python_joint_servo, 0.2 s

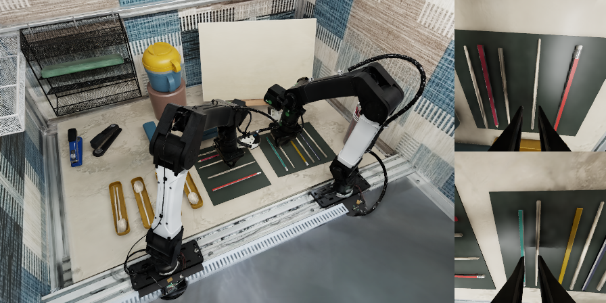R joints 21 84 49 -47 0 24, 244 -211 39, 11 5 -99, -6 -100 -5, 22. L joints -52 112 82 -55 1 36, 235 -1 42, 3 -8 -100, -100 -3 -3, 22. Camera -382 294 851, 61 -28 -74, -42 -91 0
right.servo_j([0.374, 1.471, 0.856, -0.819, 0.008, 0.426])
right.gripper.move(0.022)
left.servo_j([-0.903, 1.958, 1.438, -0.954, 0.014, 0.634])
left.gripper.move(0.022)

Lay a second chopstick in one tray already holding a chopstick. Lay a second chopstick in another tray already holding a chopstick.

right.servo_j([0.372, 1.456, 0.816, -0.792, 0.031, 0.412])
left.servo_j([-0.918, 1.978, 1.432, -0.921, 0.024, 0.652])
